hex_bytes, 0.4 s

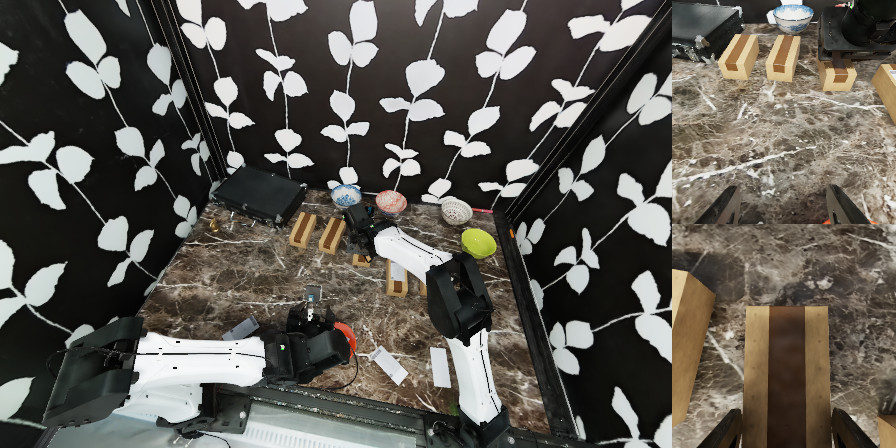R 113 743 527, 8 85 51, 99 0 -15, 56. L -31 671 285, 11 48 87, 99 2 -14, 59. Camera 797, 2 77 64, 100 -3 0

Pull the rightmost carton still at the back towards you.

57882F68780F8087C97697FC7FB8008017FF809590
